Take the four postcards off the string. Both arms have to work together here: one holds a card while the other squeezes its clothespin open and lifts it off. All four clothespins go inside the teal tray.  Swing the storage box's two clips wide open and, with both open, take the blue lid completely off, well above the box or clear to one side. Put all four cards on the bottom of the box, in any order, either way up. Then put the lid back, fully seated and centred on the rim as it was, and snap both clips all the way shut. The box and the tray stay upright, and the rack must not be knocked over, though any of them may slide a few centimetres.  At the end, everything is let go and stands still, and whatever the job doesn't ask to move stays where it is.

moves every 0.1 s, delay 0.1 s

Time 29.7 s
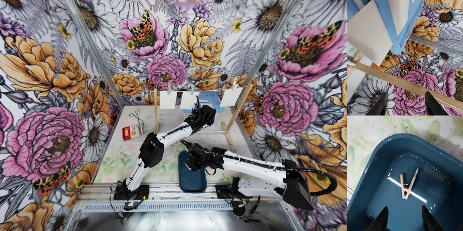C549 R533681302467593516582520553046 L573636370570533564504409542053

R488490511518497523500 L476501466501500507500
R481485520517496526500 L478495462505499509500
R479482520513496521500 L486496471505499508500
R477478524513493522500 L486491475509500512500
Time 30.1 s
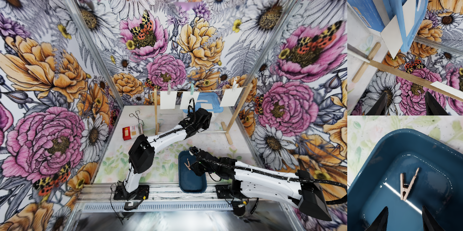C549 R534683302452583527578526558046 L565634361567537564510410542053

R475475526513490523500 L481490480512501517500
R480478521511491519500 L482500485509500516500
R479474521512490519500 L479493488512501517500
R478471522513488521500 L478489491514503519500
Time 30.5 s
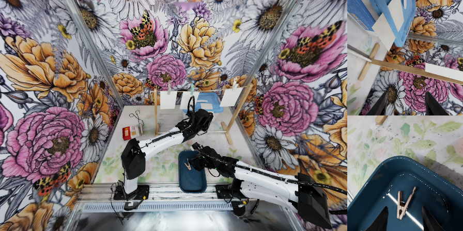C549 R531681310439573532572533561046 L561626355566535567519407531053

R481471528513488522500 L476487491516504523500
R482471530513487521500 L476482491518506524500
R481467528514485521500 L476480493519506524500
R482463528516485522500 L477478496519507523500
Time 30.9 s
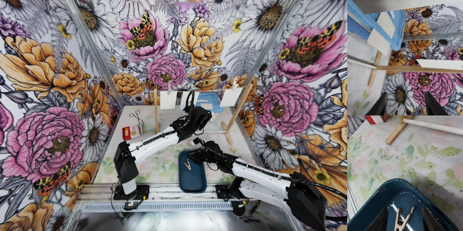C549 R529678319427560534563539567046 L555619352563536569536408515053

R484459528517485522500 L478476498520508522500
R485457528517485521500 L476476501520508522500
R487455529518485521500 L477478502520508522500
R487450531519485521500 L479479501520509522500
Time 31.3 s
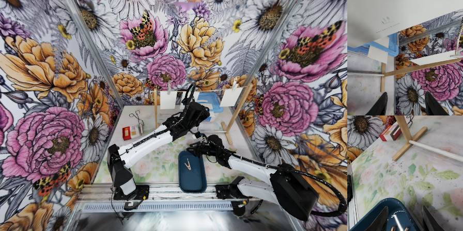C549 R528673329416544532552543574046 L548610351562533571553415494053

R488446532520485521500 L481480501520511522500
R490445532521484521500 L481480501520511522500
R493446530521484519500 L482480502520511522500
R495449529520485518500 L483480502520511521500
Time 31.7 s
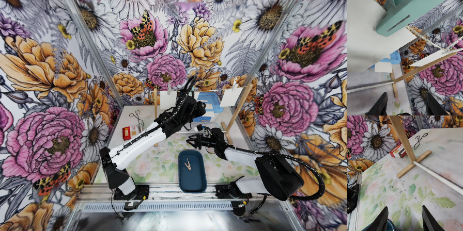C549 R526664341408526529538543582046 L540602353561531573566430473053

R496450527519485517500 L483481502520512521500
R498452526518485516500 L483482502520512521500
R500454526517485515500 L484481502520512521500
R502455525517485514500 L485481502521512521500
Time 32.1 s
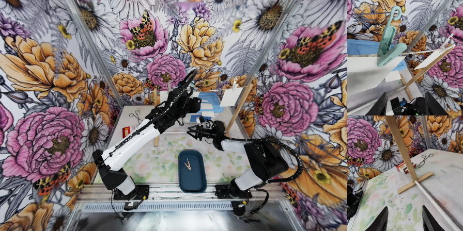C549 R526654352403508523524536590046 L533594355563527573574450455053

R503458523517485512500 L486481503521513520500
R504460522517486510500 L485483504521512520500
R504462521516487508500 L485483505521512520500
R505464521516487506500 L487484505521513520500
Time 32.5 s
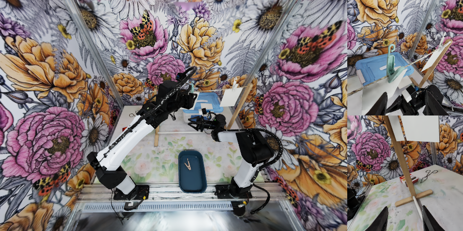C549 R527644363401494512510526596046 L526587358565523573576475440053

R504469518514488505500 L490487506519512518500
R505474515512490503500 L493492508517512517500
R502481506507492502500 L503504509511509513500
R499485500505494501500 L511513511505507510500
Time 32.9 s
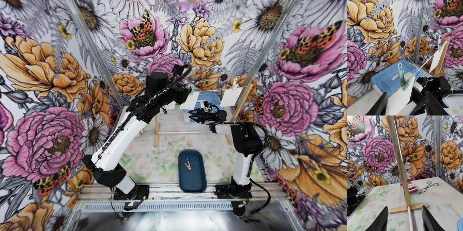C549 R528635370401488501500513599046 L519577359568517572573500431053

R497489498503496501500 L518521513500505507500
R497492500502497501500 L518522515498504506500
R497493502 L517520515498503504500
R497494503 L514517512498502503500
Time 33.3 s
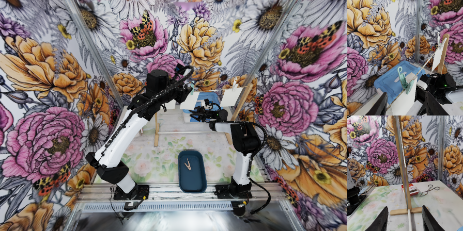C549 R528631370401487498497510599046 L521578362569518570570507429053

R497496503 L512515510498502502500
R497499502 L510513508498502502500
R497500502 L510513507
R497500502 L510514507498501502500
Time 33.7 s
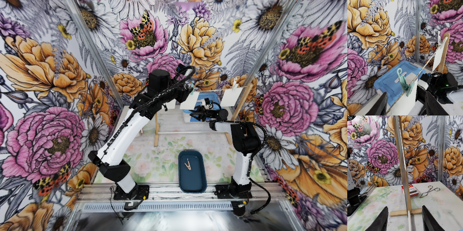C549 R528630370401486498496510599046 L522578362570518569569508428054

R497500502 L510516508497501502500
R498501500 L509514507497501501500
R498500500 L506510505
L503503500
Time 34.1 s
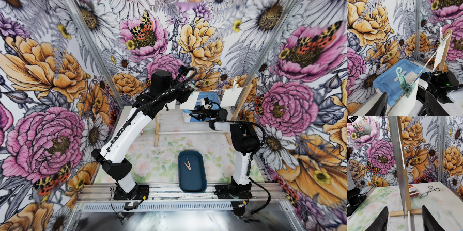C549 R528630371401486497496510599046 L523581364570521569569508428054

hold
hold
hold
hold
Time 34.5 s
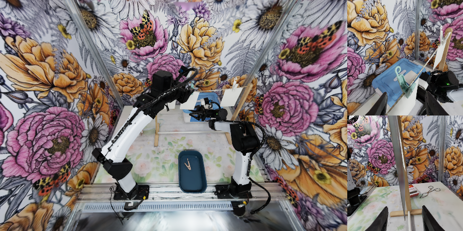C549 R527630371401486497495510599046 L524582365570521568569508428054

L499498499
L499496499
L499496499
L499496498
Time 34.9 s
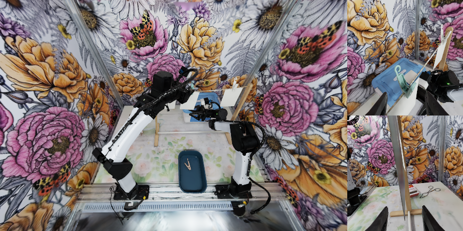C549 R527630371401486497495510599046 L524583365570522568568508428054

L499496498
L498497498
L498497499
L498497498
R499495500 L503499502
R497491500 L507501505
R495487500500499501500 L510502510
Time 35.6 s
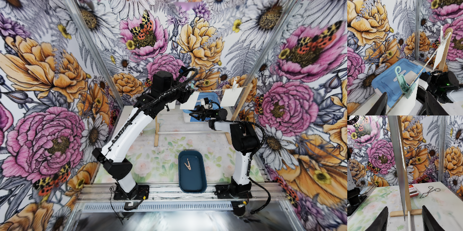C549 R527630371401486497495509599046 L524582365570521568569507428054

R495484500 L513503513
R496483499500500502500 L515506516
R497486500 L515511516
R498488500 L511511513
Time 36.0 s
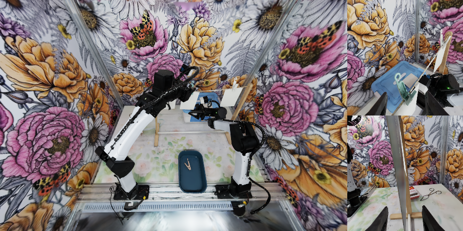C549 R525627371401486495494508599046 L526581367570519568568508427054

R499486500 L510509512
R499484500500501502500 L510507511
R499481499500501503500 L511508512
R498479499501501503500 L512510513
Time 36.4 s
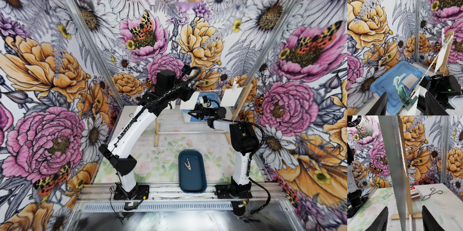C549 R525626371401486494493509599046 L528582368571519568568507427054

R499483499500501503500 L510511512
R500485499501502503500 L508509511
R501486500500502503500 L506507509
R502487500501502503500 L506507508
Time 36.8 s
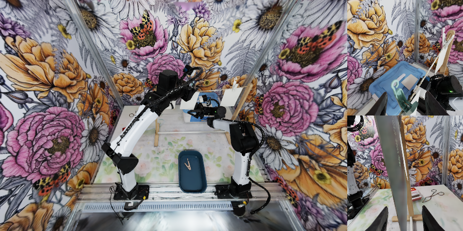C549 R524625370401485493492510599046 L529583369571520568568507427054

R502487500501502503500 L506508508
R502488500501502502500 L506509508
R501490500501502502500 L505508507
R501491499 L502505505
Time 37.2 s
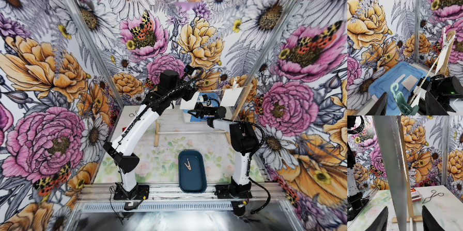C549 R524624371401484494492510599046 L530584371571520568568507427054

R501491498 L500501502
R501493498 L499498500
R501495498 L499498499
hold
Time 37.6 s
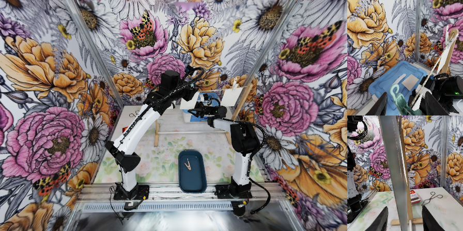C549 R524621371402483495493509599046 L531585371570520568568507427054

R500503501
R500503501
R500503500
R500503500
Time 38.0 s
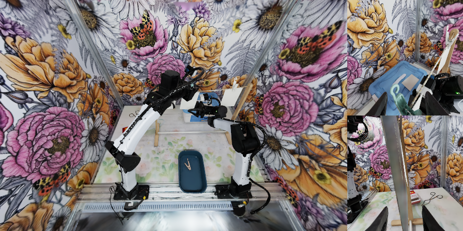C549 R524621370402483495493509599046 L531585372570520568569507428054

R500502500
R500502500
R500503500
R500502500
R500502500
R500502500
R500502500
R500502500
R500502500
R500502500500500500495 L500501500500500501495
R500502500500500500495 L500501500500500501495
R500502500500500500493 L500500500500500501493
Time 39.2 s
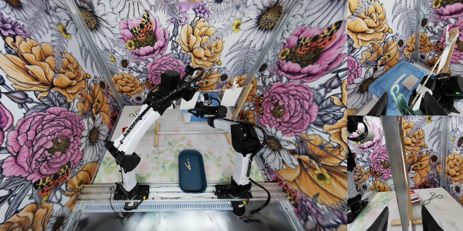C549 R524621370402483495493509599043 L531585371570521568568507428051

R500501500500500500493 L500499500501500500493
R500501500500500500493 L500499500501500500493
R500501500500500500493 L500500501501500500495
R500501500500500500493
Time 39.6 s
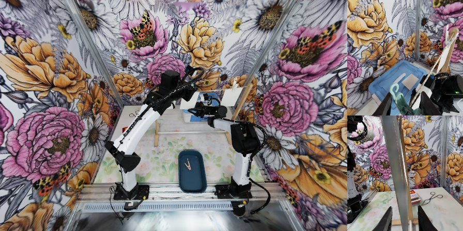C549 R524621370402483495493509599033 L531585371570521568568507427041

R500500500500500500493
R500500500500500500493
R500500500500500500493
R500500500500500500493
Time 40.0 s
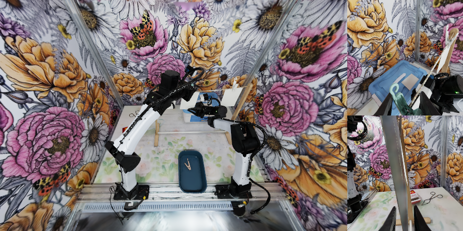C549 R524622370402483495493510599023 L531585371570521568568507427040

R500500500500500500493
R500500500500500500493
R500500500500500500494 L499498499
R500500500500500500495 L499498499
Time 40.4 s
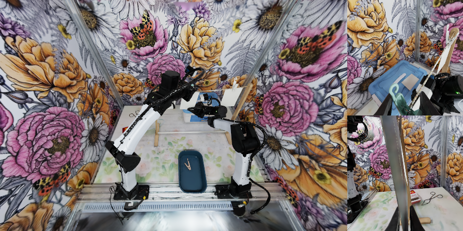C549 R524622370402483495493509599013 L531585372570521568568508427040

R500500500500500500495 L499498499
R500500500500500500495 L499498499
L499498499
L499498499
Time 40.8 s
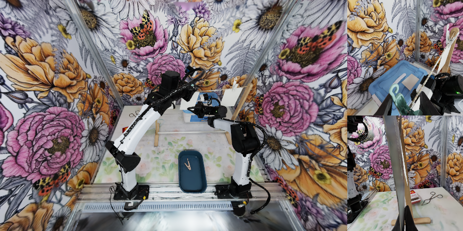C549 R524622370402483495493509599002 L531585372570521568568508427040

L499498499
L499498499
L499498499
L499498499
L499498499
L499498499
L499498499
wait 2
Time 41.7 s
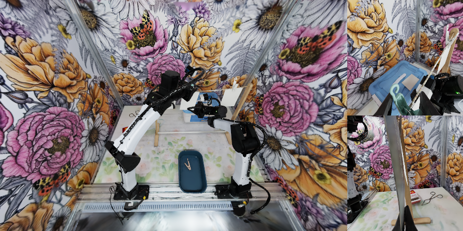C549 R524622370402483495493509599002 L531585371570521568568508427040

L500500500500500500495
L500500500500500500495
L500500500500500500493
L500500500500500500493
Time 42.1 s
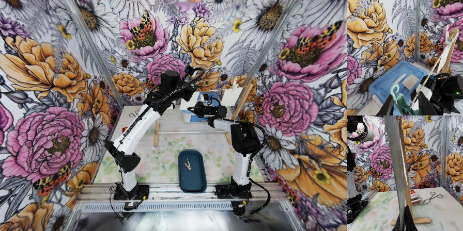C549 R524622370402483495493509599002 L531585371570520568568508427034

L500500500500500500493
L500501500500500500493
L500501500500500500493
L500501501499500501493
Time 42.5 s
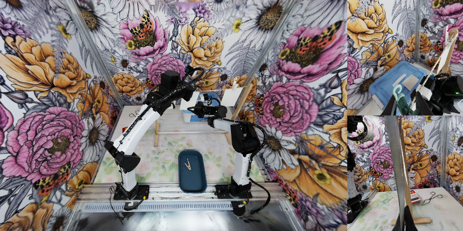C549 R524622370402483495493509599002 L531584371570520568568508428027

L500502500499500501493
L500502500499500501493
L502502500499501500493
L501502501499500500493
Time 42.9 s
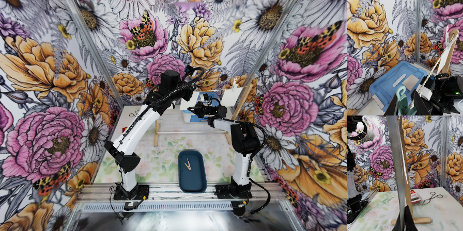C549 R524622370402483495493509599002 L531584371570520569569508428022

L501503500499500501493
L501503501499500501493
L501503501499500501495
L501503502500501500507
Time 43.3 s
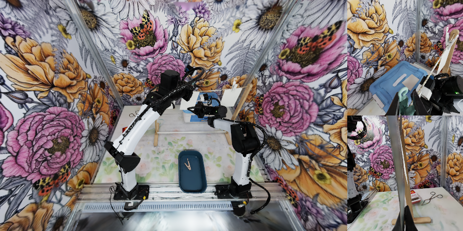C549 R524622370402483495493509599002 L530584371570521569569508428020

L502503502
L502503502
L503503501
L503503501
